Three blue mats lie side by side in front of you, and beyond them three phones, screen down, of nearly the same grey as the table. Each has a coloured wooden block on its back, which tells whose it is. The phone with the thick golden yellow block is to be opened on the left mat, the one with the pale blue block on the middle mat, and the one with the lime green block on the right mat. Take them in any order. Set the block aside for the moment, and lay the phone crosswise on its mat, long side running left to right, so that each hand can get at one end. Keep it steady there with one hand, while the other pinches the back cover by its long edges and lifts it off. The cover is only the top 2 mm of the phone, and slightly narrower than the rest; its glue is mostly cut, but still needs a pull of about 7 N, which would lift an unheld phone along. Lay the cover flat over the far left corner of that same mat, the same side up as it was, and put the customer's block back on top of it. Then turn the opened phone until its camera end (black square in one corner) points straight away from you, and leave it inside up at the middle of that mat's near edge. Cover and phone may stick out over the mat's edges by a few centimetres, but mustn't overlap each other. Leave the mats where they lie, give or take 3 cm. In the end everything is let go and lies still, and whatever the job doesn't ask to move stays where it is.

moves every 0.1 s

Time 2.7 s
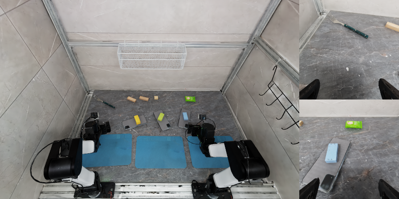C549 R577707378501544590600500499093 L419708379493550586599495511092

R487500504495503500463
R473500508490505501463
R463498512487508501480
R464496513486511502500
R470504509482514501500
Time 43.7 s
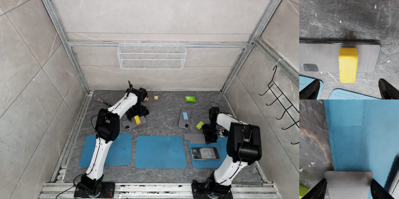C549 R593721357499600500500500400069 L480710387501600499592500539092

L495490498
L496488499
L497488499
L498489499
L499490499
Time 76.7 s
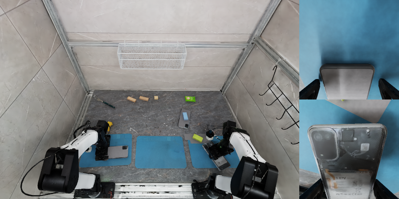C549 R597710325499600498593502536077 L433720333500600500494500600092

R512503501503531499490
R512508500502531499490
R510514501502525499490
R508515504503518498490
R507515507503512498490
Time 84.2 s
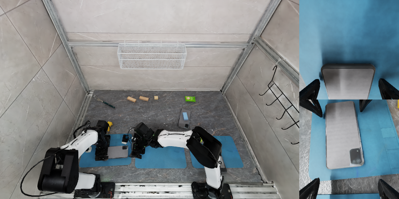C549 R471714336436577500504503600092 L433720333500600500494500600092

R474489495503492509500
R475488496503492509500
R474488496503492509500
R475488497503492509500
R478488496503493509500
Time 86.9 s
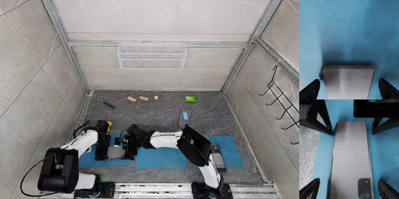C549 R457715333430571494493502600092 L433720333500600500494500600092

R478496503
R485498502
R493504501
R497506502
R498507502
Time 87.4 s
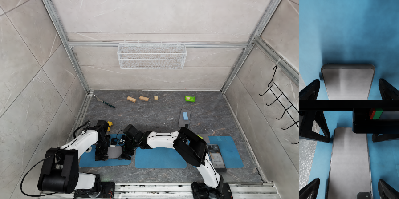C549 R453716333430571494492501600092 L433720333500600500494500600092

R498508502
R497507502
R497507502
R498508501
R499506501
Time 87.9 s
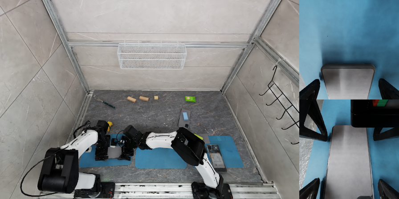C549 R453719333430571494493501600092 L433720333500600500494500600092

R500504500
R500503500
R500503500
R500502500
R500502500
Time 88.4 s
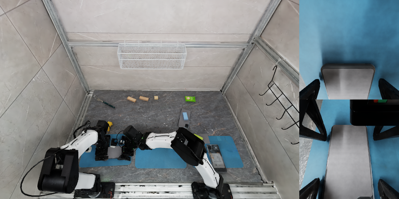C549 R453719333429571495493501600092 L433720333500600500494500600092

R500502500
hold
hold
hold
hold
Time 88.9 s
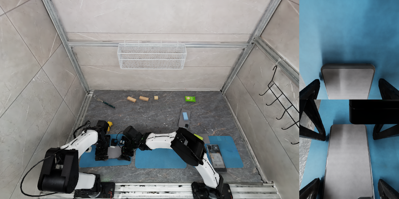C549 R453719333430571496494500600092 L433720333500600500494500600092

hold
R500501500500500500464 L500500499500500500464
R500501500500500500464 L500500498500500500464
R500501500500500500480 L500500498500500500480
R500501500500500500480 L500500499500500500484
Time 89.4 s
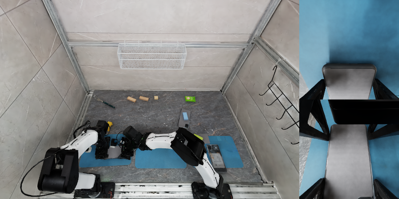C549 R453719333430571496494500600077 L433720333500600500494500600074

R500501500500500500480 L500500499500500500484
L500500499500500500484
R501501500
R500502500
R501502500
R501502500
R501502500
R501502500
R501502500
R501502500
R501502500
R501502500
R501502500
R501502500
R501502500
R501502500
R501502500
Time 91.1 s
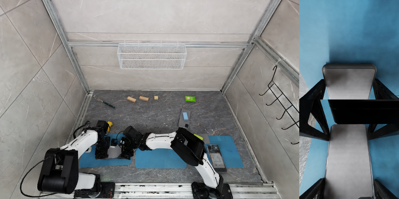C549 R452719334429570496494500600077 L433719333500600500494500600073

R501502500 L501501499500500499520
R501502500 L501501499500500499520
R501502500 L501501499500500500516
hold
hold
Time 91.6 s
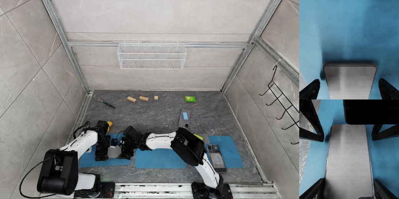C549 R452719334429571496494500600077 L434719333501600501494499600092

R501502499
hold
hold
L498500500
L499499500
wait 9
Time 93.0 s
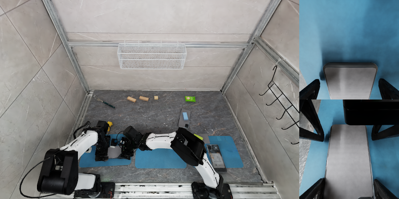C549 R452719334429570496494500600077 L433719332500600500494500600092

hold
hold
hold
hold
hold
hold
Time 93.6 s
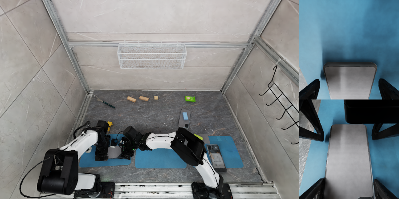C549 R452719334429570496494500600077 L433719333500600500494500600092

L500500500500500499464
L500500500500500499464
L500500500500500500480
L500500499500500499488
L500500499500500499488
L500500499500500499488
hold
hold
L501500500
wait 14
L500493500
L500485500
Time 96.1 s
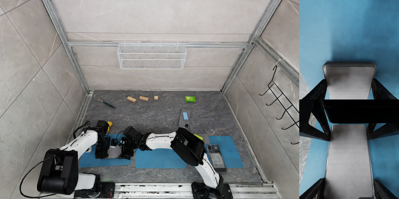C549 R452719333429570496494500600077 L433719333500600500494500600069

L500480500
R501502500 L501476500
R503504501 L503479501
R506506500499500496490 L505483501
R507508499499500495490 L506487502501501497490
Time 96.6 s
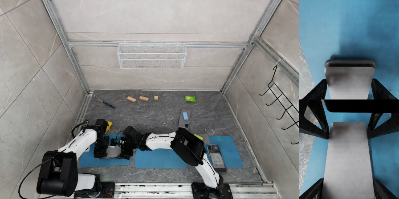C549 R451719333428569496494500600077 L433715333499600500493500600069

R506506500499500496490 L505489502
R504501500 L501495500
R504501500 L500498500
R503501500 L499498502
R503501499 L499498503
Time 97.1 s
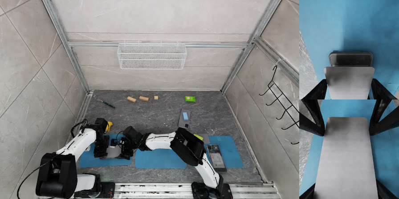C549 R452719333428570496494500600077 L434713332502600499494501600069

R502501499 L499499503
L499499502
L498500501
L498500501
L498500501
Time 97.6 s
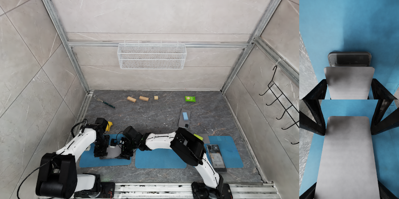C549 R452719333429570496494500600077 L434713333501600500495500600069

hold
hold
hold
hold
R501500499500500500517 L495500500
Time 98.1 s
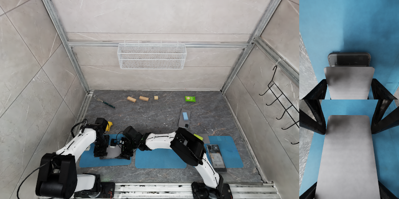C549 R452719333429570496494500600077 L433713333501600500495500600069

R501499499500500500517 L489500500
R501499500500500500514 L485500500
R498498503 L483501499
R498485503500503501500 L484501499
R498471503500503501500 L485500500500503500490
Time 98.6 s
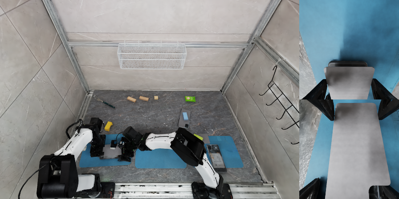C549 R453720332431572493491500600092 L428713333501600501491499600069

R502459505500504501500 L486499501500503500490
R505448508500506501500 L486498503500503500490
R511445515501510502500 L486498505500504500490
R514443523502514504500 L486498506499504500490
R518446531503517505500 L487498506498504500490
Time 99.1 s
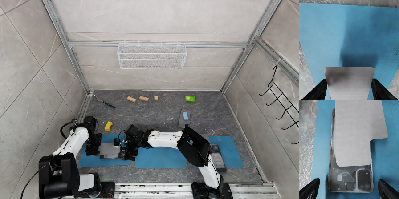C549 R463716333441581497499504600092 L422711335500600503491497600069

R521452534504518506500 L488499507498504500490
R522460533504518505500 L488498508498503500490
R522464532504518505500 L488498508497503500490
R520464533504518505500 L488498508497503499490
R520463534504518505500 L488499508497503499490
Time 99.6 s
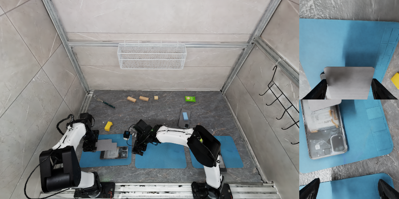C549 R479715342452587507520503598092 L417709340500600503492497600069

R519462535505519506500 L489500507497503499490
R520464534505519506500 L489501507497503499490
R521466534505519505500 L489501508498503499490
R521467535504519505500 L489502508498502499490
R521467536504519505500 L489502509498502499490
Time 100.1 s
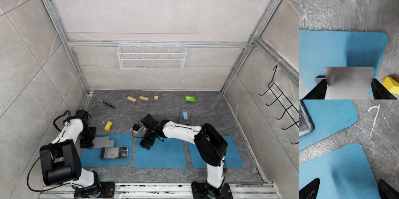C549 R494714351464592514541502591092 L413708344499600503492497600069

R521468535504518505500 L489503509498503499490
R521467535505518505500 L488504509498503499490
R520466536505518506500 L488504509498502499490
R520466538505519506500 L488505510498502499490
R519465540506519506500 L488505511498502499490
